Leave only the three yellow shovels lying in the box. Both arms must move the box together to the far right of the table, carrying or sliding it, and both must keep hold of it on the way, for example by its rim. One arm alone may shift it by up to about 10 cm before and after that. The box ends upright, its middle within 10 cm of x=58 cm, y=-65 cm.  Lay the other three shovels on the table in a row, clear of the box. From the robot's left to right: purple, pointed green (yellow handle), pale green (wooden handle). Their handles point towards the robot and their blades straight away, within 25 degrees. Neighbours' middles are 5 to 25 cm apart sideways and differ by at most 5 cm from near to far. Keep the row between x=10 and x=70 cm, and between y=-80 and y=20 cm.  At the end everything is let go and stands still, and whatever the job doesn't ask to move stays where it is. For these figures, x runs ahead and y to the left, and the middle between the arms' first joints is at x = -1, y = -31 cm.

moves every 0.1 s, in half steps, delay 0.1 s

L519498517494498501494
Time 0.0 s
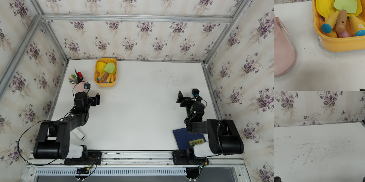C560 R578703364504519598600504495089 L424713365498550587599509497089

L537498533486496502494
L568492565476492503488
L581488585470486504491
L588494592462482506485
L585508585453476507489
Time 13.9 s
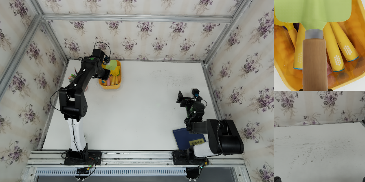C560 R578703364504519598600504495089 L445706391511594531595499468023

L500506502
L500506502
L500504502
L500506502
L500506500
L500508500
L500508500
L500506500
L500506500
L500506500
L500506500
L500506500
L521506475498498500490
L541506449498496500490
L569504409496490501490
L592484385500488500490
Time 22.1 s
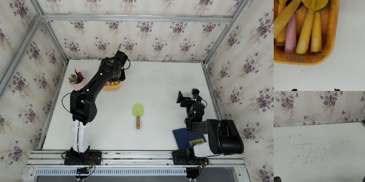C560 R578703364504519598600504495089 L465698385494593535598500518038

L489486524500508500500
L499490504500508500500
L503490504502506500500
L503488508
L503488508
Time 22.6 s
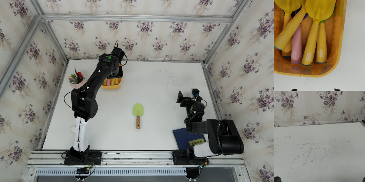C560 R578703364504519598600504495089 L462698388493594534599501517038

L503490508
L501490508
L501494506
L501496506
hold
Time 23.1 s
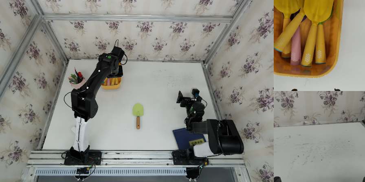C560 R578703364504519598600504495089 L462697389494593536599501515038

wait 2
L496516511497500492500
L493532519492500487500
L485562535486502476492
L480582545481502468492
L486596544481504466491
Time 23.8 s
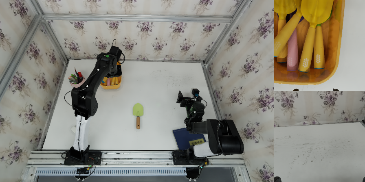C560 R578703364504519598600504495089 L460702393500595532599494516033

L496596543483504466495
L512580529488506475500
L524562523495506482500
L527546516501506490500
L525540517503504493500
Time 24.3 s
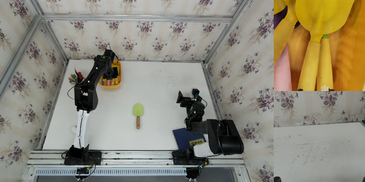C560 R578703364504519598600504495089 L458720400514597522597482517026

L520532509
L514528500
L511522494
L509518491
L508518489
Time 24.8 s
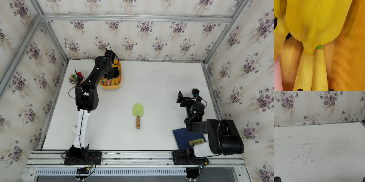C560 R578703364504519598600504495089 L459722403516596525597480516026

L506518489
L506516489
L505512493
L505506495
L504504497
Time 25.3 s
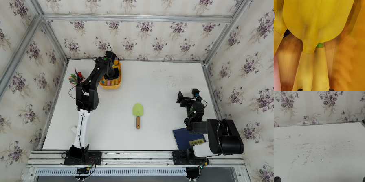C560 R578703364504519598600504495089 L459724402516596523597480516026

hold
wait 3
L500494498
L500486498
L508486499
L514486500
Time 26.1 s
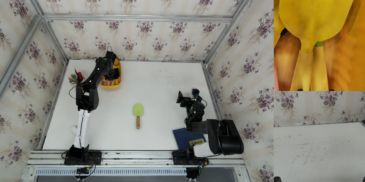C560 R578703364504519598600504495089 L460725401516596522597480516026

L511492504500498500493
L503500508502498500493
L495502507
L495502507
L495502507502496500506
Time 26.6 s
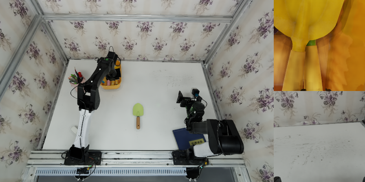C560 R578703364504519598600504495089 L462725401517596522597480515019

L493502505500498500506
L490504503500498500509
L488508504500498500506
L493510505
L497514507
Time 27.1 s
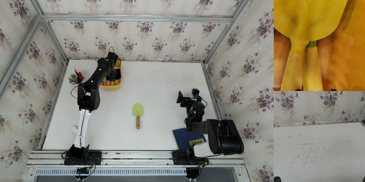C560 R578703364504519598600504495089 L462727401517596522597480515030

L499520510502498500495
L502528512502498500495
L501526510
L501522510
L499510506
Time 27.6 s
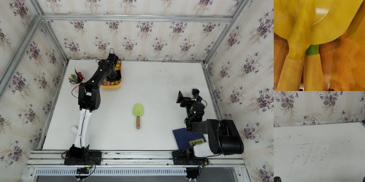C560 R578703364504519598600504495089 L462731402517596522597480515026

L499502506
L497498505502498500474
L497496505500498500474
L497496505500498500477
L497496505500498500477
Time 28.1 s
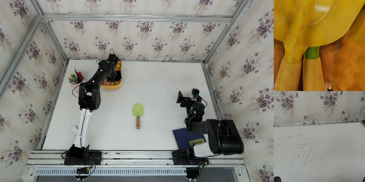C560 R578703364504519598600504495089 L462732403517596522597480515023

L499496504500498500478
L498496502
L500496502
hold
hold
